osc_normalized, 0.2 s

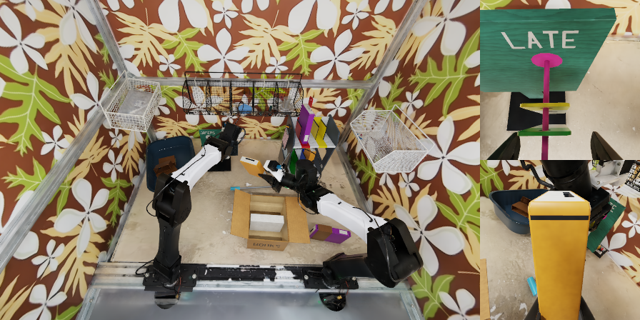R 342 -49 222, 52 81 -27, 85 -45 28, 25. L 506 110 190, 69 5 -72, 6 -100 -1, 58. Camera -130 44 880, 63 0 -77, 1 -100 1

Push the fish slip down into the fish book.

[0.000, 0.000, -0.002, 0.000, 0.000, 0.000, 1.00, 0.006, 0.001, -0.010, 0.000, 0.000, 0.000, -0.22]
